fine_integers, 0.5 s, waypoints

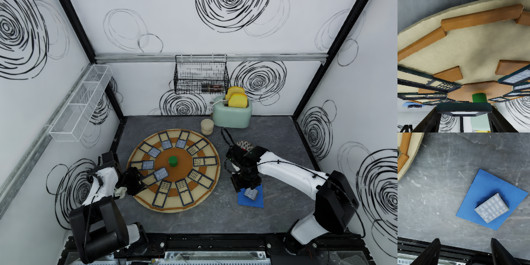R 209 -126 110, 1 -2 -100, 28 -96 2, 62. L 239 322 94, 31 -39 -87, 85 53 6, 54. Camera -123 66 885, 64 0 -77, 0 -100 0
20882,-12632,10968,30935,4447,43,6245,23924,32247,9416,13031,23051,-2702,5361

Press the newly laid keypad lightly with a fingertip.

21328,-15275,8889,29704,10239,-100,6281,23704,37337,5490,11248,23926,-2405,4252
